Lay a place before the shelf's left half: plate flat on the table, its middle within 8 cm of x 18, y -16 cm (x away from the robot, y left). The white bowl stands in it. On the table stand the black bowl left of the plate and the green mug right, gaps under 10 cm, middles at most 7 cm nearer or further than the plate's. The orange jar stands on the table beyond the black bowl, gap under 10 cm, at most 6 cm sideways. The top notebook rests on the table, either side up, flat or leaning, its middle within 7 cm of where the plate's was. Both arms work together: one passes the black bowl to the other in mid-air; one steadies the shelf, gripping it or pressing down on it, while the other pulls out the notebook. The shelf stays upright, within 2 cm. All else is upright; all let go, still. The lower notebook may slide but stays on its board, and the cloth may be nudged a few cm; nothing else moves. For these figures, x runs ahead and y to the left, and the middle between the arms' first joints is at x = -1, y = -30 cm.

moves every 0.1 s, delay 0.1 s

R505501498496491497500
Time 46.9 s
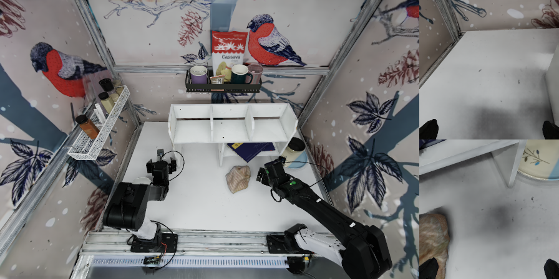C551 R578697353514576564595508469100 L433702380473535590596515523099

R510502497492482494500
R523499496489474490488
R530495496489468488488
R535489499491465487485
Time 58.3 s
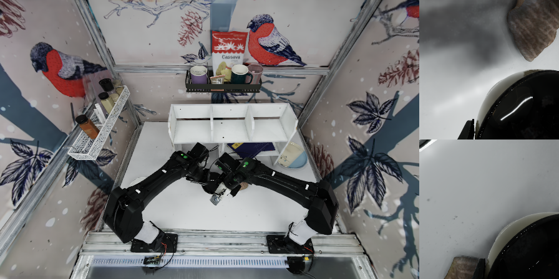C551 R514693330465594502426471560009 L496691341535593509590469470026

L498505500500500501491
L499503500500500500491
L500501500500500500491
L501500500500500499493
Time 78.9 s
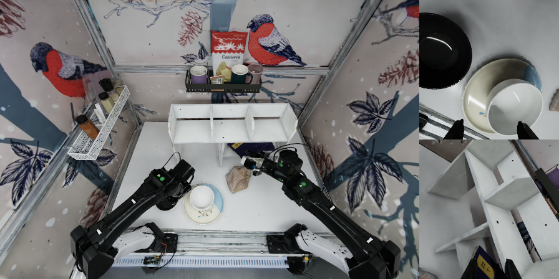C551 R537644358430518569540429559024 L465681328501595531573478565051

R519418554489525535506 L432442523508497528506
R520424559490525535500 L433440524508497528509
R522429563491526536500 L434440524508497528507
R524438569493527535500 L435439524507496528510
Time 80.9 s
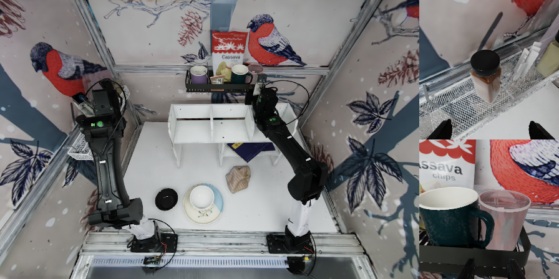C551 R554614430497493600600499503029 L393616363425549544551502586072

R500496501 L499495501
L499497501
R498504501 L500498501
R499505501
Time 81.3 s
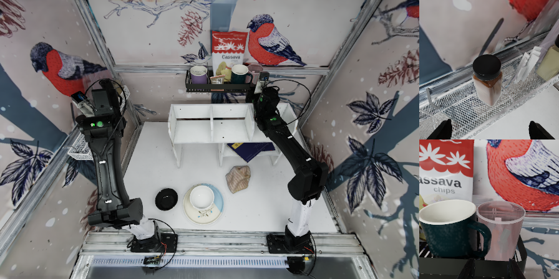C551 R554613430498491600600500502029 L392614363424548544551502586072

R499505501
R498505501 L500502501
R498505501 L500502501
R499505501 L501502501
R499505501
R499505501
R499505501
R499505501
R499509511497502499500 L491503509502502500500
R499514520495503499500 L481504519504503501500
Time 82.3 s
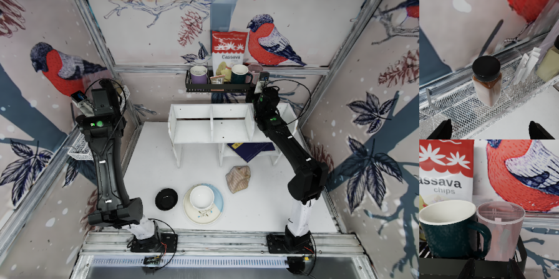C551 R554613431498491600600499502029 L392614363424547544551501586072

R498512526495503499500 L468513526503504500500
R500508526496503499500 L459519529502504500500
R503500519 L463522528501504500500
R505496514500502500500 L470522525501504499500
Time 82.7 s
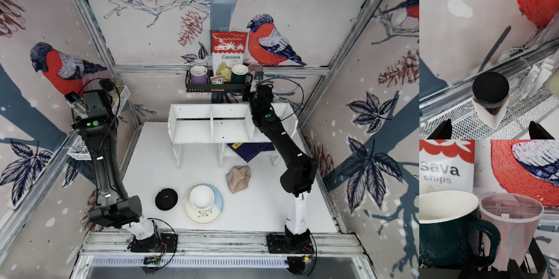C551 R552616439499494600600499501029 L379620369423547543549501587072

R505503513 L480517519501503499500
R503503513498501500500 L484513512500502499500
R503501511498501500500 L491508508
R503500509499501500500 L495507506
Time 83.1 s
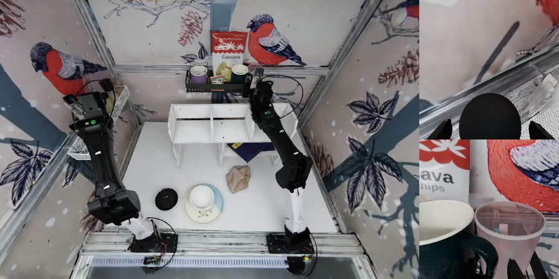C551 R553615443500492600600499500029 L374624372423548543550502587072

R502503505498501500491 L498506505500502499491
R502504503498500500491 L499505504501502499491
R502504502498500500483 L499505503500502498482
R502504502498500500486 L499505502500502498482
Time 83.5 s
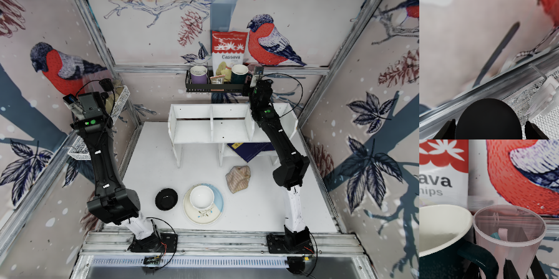C551 R553614444500492600600499500016 L374625373424548543550502586058

R502504502498501500489 L499503501500501499482
R503504502498501500490 L500502501500501499482
R502504502499501500494 L500502501500500499491
R502504502499500500494 L500502501500500499491
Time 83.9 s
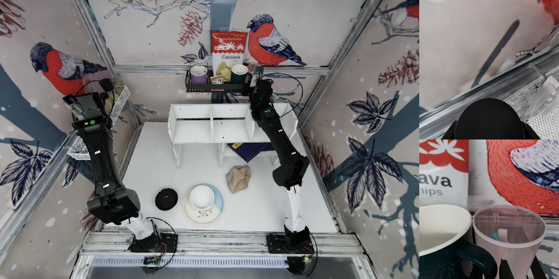C551 R553614444500493600600499500014 L373625373424548544551501586052

R502494500503500500494 L506495495498500499491
R502484499506500500490 L512488489496499499490
R503475497510500500490 L514471487498499502490
R503465493514501500490 L514455487501499506490
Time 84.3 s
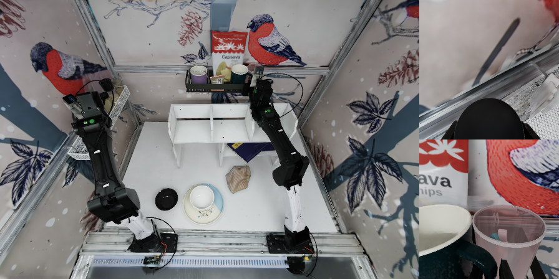C551 R553614445500492600600499500014 L375624372425551542551504586052

R504454486518500500490 L511447491507499509490
R504443480522500501490 L508448492509498509490
R504444479521500501490 L504464493506497507490
R505444476519500502490 L501477494504497506490
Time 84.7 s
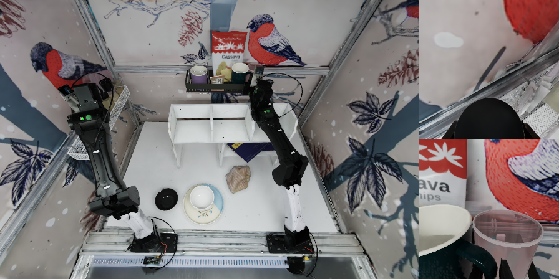C551 R553613446501486599600497499014 L378611372424544547553500585052

R505445475517499503490 L501487494502497504490
R505446475516499503490 L501488494501497504490
R505446475515499503490 L501486494502497504490
R505446475515499503490 L501485494503497505490
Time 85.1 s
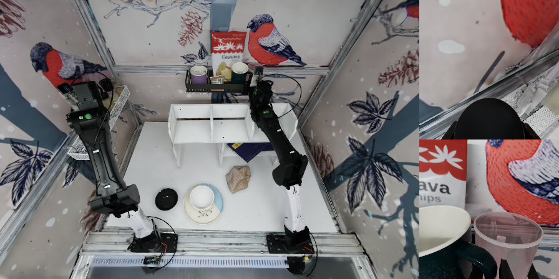C551 R553613446501484599600496498014 L378612372424545546552502585052

R505446475515499503490 L500485495503498504490
R505446475515499503490 L500487496503498504490
R505448475514499504490 L500487496504499503490
R505452477513499504490 L500490498503499502490
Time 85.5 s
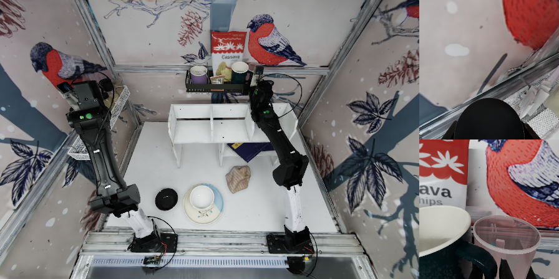C551 R554608444501480598600496499014 L378610371421543545551503586052

R503465483510499503490 L501492498503500501490
R500485493505499501490 L501494498
R497507504 L501497499
R495520511495500498490
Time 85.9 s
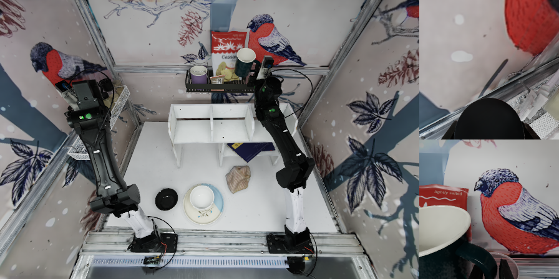C551 R556593437501467594600501499013 L377609371421541545550502586052

R496522512494500498490
R496520511495500498490
R497519510495500499490
R496517509496500499490
